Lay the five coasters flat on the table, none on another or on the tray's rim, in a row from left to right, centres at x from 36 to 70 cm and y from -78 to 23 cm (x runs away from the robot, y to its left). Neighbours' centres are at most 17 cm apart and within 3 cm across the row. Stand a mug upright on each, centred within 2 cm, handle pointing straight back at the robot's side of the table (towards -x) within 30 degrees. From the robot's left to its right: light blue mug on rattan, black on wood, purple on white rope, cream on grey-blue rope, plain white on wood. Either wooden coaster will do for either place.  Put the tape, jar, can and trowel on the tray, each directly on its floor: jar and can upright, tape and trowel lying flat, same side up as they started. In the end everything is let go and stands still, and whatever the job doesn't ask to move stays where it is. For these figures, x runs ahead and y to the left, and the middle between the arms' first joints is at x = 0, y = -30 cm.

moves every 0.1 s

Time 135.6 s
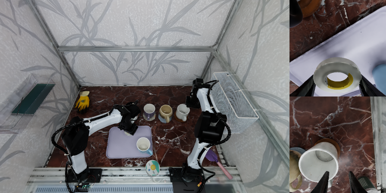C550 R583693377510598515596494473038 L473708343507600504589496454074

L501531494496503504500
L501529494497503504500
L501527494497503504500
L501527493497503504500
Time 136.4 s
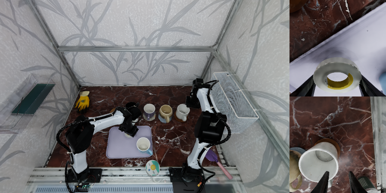C550 R583693377510598515596494473038 L473714342505600502587497452074

L500518494497501503500
L500518494497501503500
L500518494497501503500
L499515495498501503500
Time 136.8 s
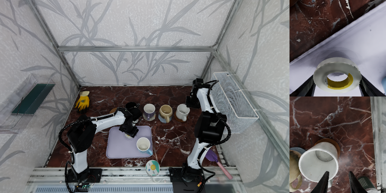C550 R583693377510598515596494473038 L473717341503600500587497451074

L499509496
L500503499
hold
hold
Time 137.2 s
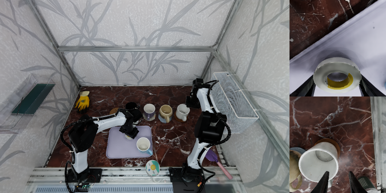C550 R583693377510598515596494473038 L473719341502600499587497450074

L501501502501500499500
L503503504502500498500
L501504501501500499500
L499505499499500500500
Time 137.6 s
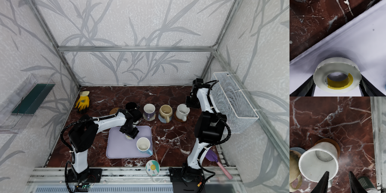C550 R583693377510598515596494473038 L474719341503600500587497450074

L498504498
L498503498499500501517
L498502499499500501517
L499501500500500501511
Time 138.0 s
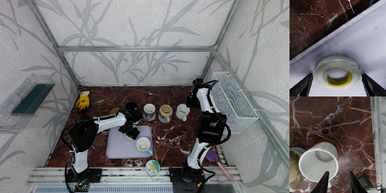C550 R583693377510598515596494473038 L473720341503600500587497450089

hold
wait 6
L494490495498500503500
L488480491496500505500
L490462494500500504500
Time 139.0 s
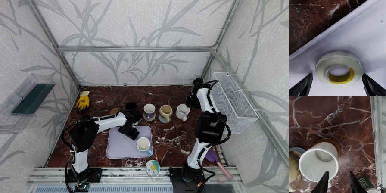C550 R583693377510598515596494473038 L472719339499600497587499450090

L496446500505500500500
L505431494514500494491
L511423485520499489491
L520426472524498487482
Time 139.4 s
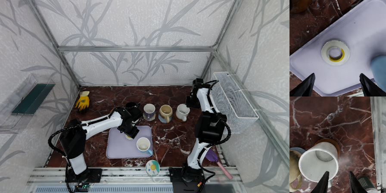C550 R583693377510598515596494473038 L475701336506599510585500448079

L525437464524496487482
L521463468518495491482
L516482479514494494482
L510493489510493495482
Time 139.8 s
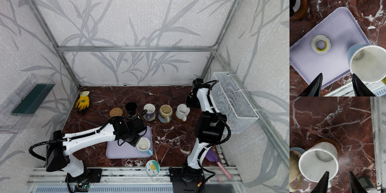C550 R583693377510598515596494473038 L482691323514596525584502446050

L508493496509493495485
L509490498509495494492
L510488498508496493500
L508488499507497493500
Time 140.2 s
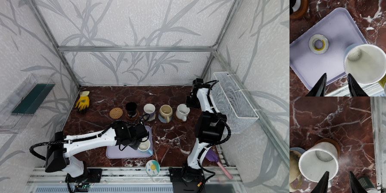C550 R583693377510598515596494473038 L485691320514595530585504448039

L507488499507497494500
L506488499506497494500
L507488498506497494500
L505488500506497494500
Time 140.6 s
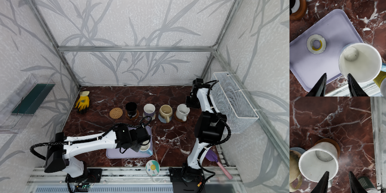C550 R583693377510598515596494473038 L487691318515593532585504448039

L503489502505498494500
L501489504504498495500
L501488505504498495500
L501487505504498495500
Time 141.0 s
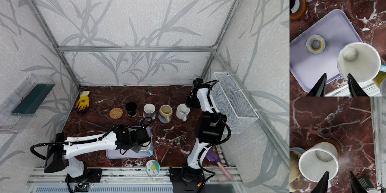C550 R583693377510598515596494473038 L487691318515593533586505448039

L501488505504498495500
L501489504503498495500
L501494503502499497500
hold
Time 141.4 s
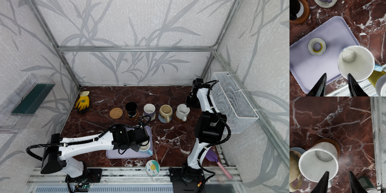C550 R583693377510598515596494473038 L487688319519591537586502450039

hold
L499502500
hold
hold
L507506503500500497500
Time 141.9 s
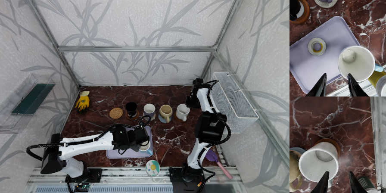C550 R583693377510598515596494473038 L487688319519591537586502450039

L515510506500500495500
L517520509500500495500
L516528512500501496500
L510533512499501499500
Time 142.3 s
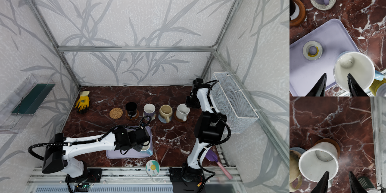C550 R583693377510598515596494473038 L490693321522590538587499450039

L507531511499501501500
L504522507498501502500
L500517504498502504500
L498512502498502504500
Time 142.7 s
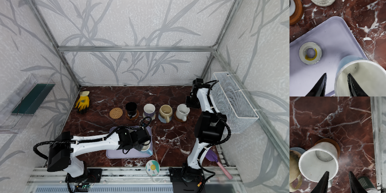C550 R583693377510598515596494473038 L490699323521590538587501451039

L498510500498502503500
L498509500498501503491
L499508500498501502491
L499508500498501502482
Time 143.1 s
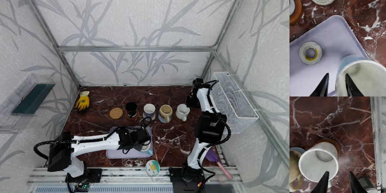C550 R583693377510598515596494473038 L490700323520590538587501451028

L499508500498501502482
L500507500498501502484
L500505499498501501488
L499503499499501501491
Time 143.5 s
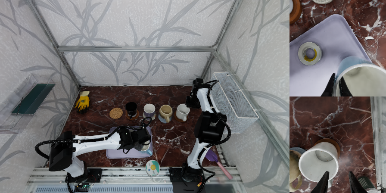C550 R583693377510598515596494473038 L490701323520591537587501450008

L499503498499501501493
L498503499499501501495
L498503499499500501495
L493498496498500504493
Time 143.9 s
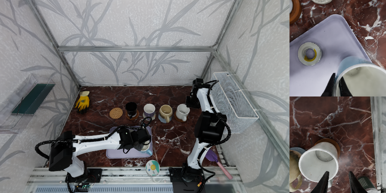C550 R583693377510598515596494473038 L490701323520591537587501450008

L488494494497500507493
L489484495497500506493
L490474496498500505493
L500468499500500500493
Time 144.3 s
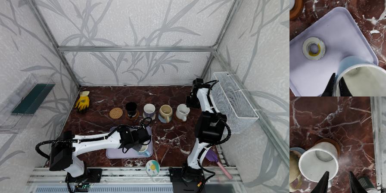C550 R583693377510598515596494473038 L487699322513593534586507449008

L511464505503500494493
L515468507504499491493
L513474506504499492493
L510479504503499493493
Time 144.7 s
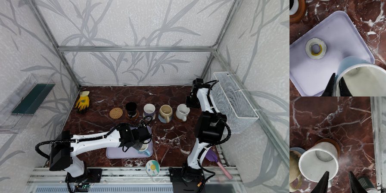C550 R583693377510598515596494473038 L487696322513593534586506449008

L509480504503499493493
L510479504503499493493
L510479505503499493493
L510480504503499493493
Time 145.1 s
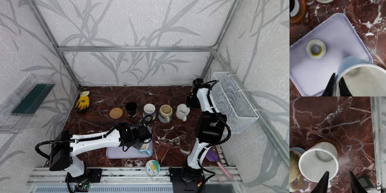C550 R583693377510598515596494473038 L488695322514593534586506449008

L507485503503499494493
L503490501502499496493
L502493501502499497493
L502495501
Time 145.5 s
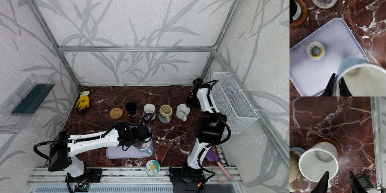C550 R583693377510598515596494473038 L489692323517592535586503449008

L502497501
L502498501
L502499501
L501499502
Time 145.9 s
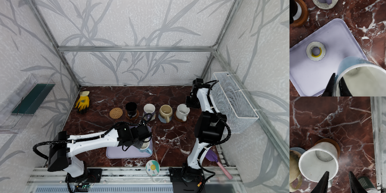C550 R583693377510598515596494473038 L490691323518592536587503450008

hold
hold
hold
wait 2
L499500504497504498493
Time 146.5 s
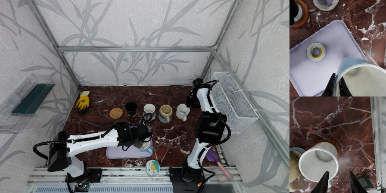C550 R583693377510598515596494473038 L490691323518591537587502450008

L498500509494508495493
L488501517492512496493
L477504522491515499493
L476509517492516502493
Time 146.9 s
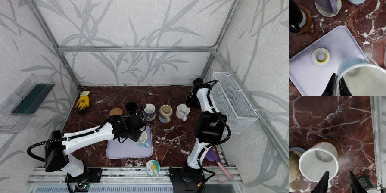C550 R583693377510598515596494473038 L485688332524591532584497446008

L474512515491519504493
L474512513491521504493
L471512516490522504493
L477511509491518504493
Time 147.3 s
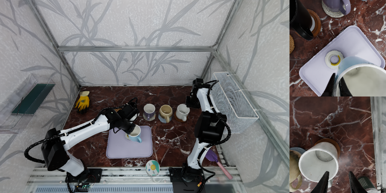C550 R583693377510598515596494473038 L476689342524593527578498437008

L481509509491520503493
L483507513491521502493
L482506520490523501493
L485510515491518501493
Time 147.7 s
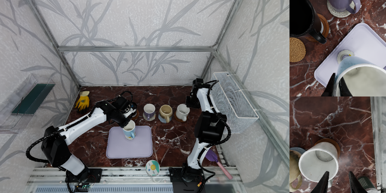C550 R583693377510598515596494473038 L468687351525594522569499428008

L485511513490518501493
L486511512489519500493
L485509518488521499493
L488509513489516499493
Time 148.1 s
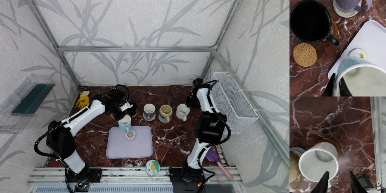C550 R583693377510598515596494473038 L462686361526595518560499420008

L488510512490516498493
L489510511489516497493
L487509517489516495493
L488510515490513495493
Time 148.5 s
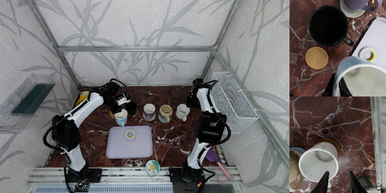C550 R583693377510598515596494473038 L456685371527595515552499414008

L488512515491514495493
L490513514491516494493
L490514519491517492493
L492515514491514492493
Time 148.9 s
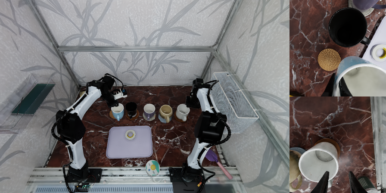C550 R583693377510598515596494473038 L451684380529594515544500410008

L491518514492515492493
L493519514493517491493
L494520517494518490493
L494521515495515490493
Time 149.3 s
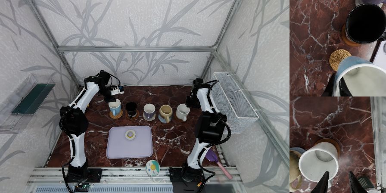C550 R583693377510598515596494473038 L445685393534593515533503406008

L497526506494513492493
L503528499493511493493
L507529497493509493493
L508528497493507493493
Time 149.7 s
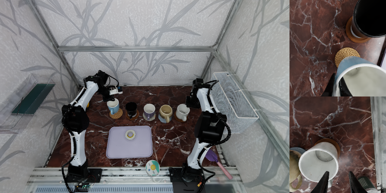C550 R583693377510598515596494473038 L442689396534593514526505404008

L506526498494506493493
L505527498493505493493
L505529496492504493493
L505531495491504493493
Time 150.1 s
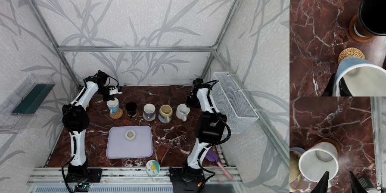C550 R583693377510598515596494473038 L441690399534593516524508403008

L506530495491504493493
L506529494491504493493
L507527492491503493493
L508524490491503493493
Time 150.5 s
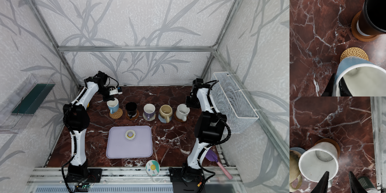C550 R583693377510598515596494473038 L440692400534593516523509403008

L508522489491503493493
L508521488490503493493
L508521488490503493493
L508521488490503493493
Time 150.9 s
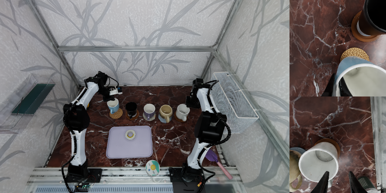C550 R583693377510598515596494473038 L441694400535592516522508403008

L508519488491502493493
L506514489492502495493
L505506492495501496493
L504500497498501497493
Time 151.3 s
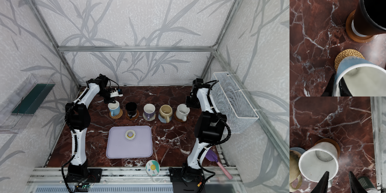C550 R583693377510598515596494473038 L442699398539592508521500402008

L502496499
L501496500
L500497500
L499497501
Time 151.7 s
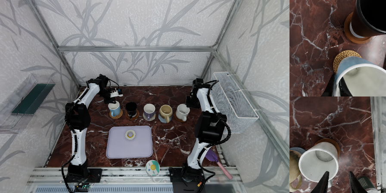C550 R583693377510598515596494473038 L443698397541591507520499402008

L499497501
L499497501
L500497501
L500497501
L500497501
L500497501
L500498501
L500498501
L500498501
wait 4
L500501502501500500493
L500501505503500500493
L500503505
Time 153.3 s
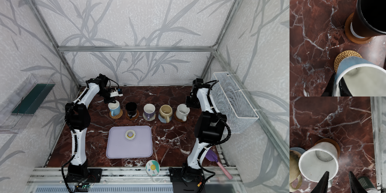C550 R583693377510598515596494473038 L443698398541591508520500402008

L499506504
L499508500501500501493
L498510496499500501493
L498507495498500501493
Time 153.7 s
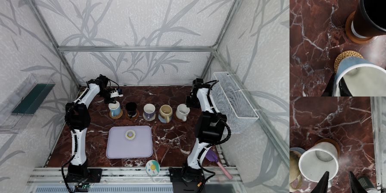C550 R583693377510598515596494473038 L443700398541591508520500402008

L498504497499500501531
L498503498500500501531
L498502499500500501523
L498503498
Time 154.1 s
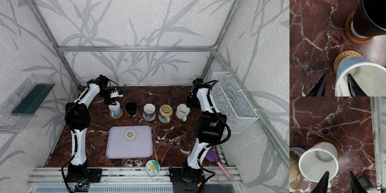C550 R583693377510598515596494473038 L443700398541591508520499402038

L498503499
L498503498
L498502499
L498502499
hold
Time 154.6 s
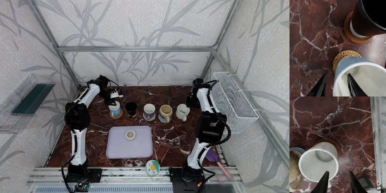C550 R583693377510598515596494473038 L443700397541591507520499402038

hold
hold
R496498500504498502500 L495492491497500500500
R491495500508496504500 L492484482493500500500
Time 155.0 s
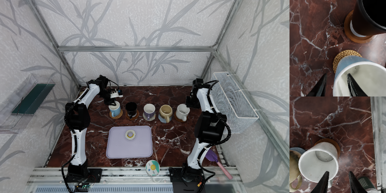C550 R583693377510598515596494473038 L442700397541591507520499402038

R488494489510493504532 L484472483494499502500
R486489482513491503532 L479462487496499504500
R489487486512491502517 L482466492498500504500
R488489483513490501500 L496471487501500505500
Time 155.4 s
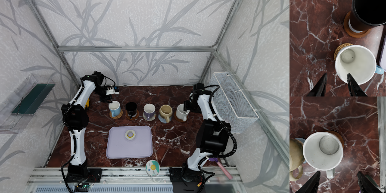C550 R579692370506597523598499480070 L436689396538592508522500402038

R487494479513489501500 L510479481502501507500
R487499476510490501500 L514483481502501507500
R487497475510489500500 L524485480503501506500
R488498476511489499500 L528491476501500504500
